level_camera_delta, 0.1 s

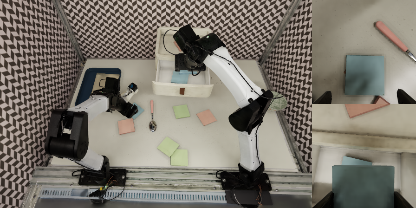R 124 588 601, 1 83 56, 100 0 -2, 75. L -151 793 530, 34 84 41, 76 1 -64, 86. Camera 859, -2 82 57, 100 2 0

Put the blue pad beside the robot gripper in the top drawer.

R493497506503501499459 L502509500500505498499
